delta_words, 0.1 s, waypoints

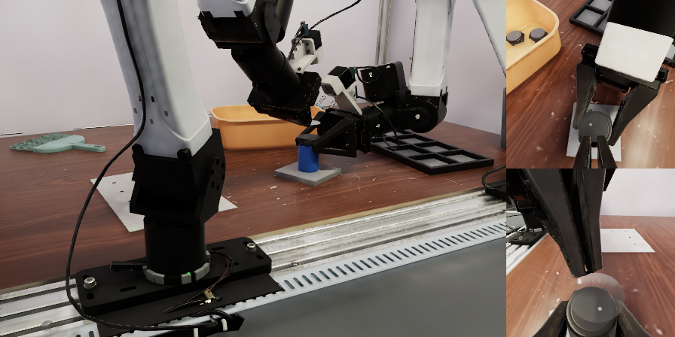R 98 209 765, -86 16 -49, -50 0 87, 39. L 82 162 747, 44 65 61, 81 1 -59, 6. Camera 266, 0 32 95, 100 0 0

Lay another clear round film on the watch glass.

R right 0 tipnear 1 tipright 1 close 5 L down 6 tipaway 0 close 5
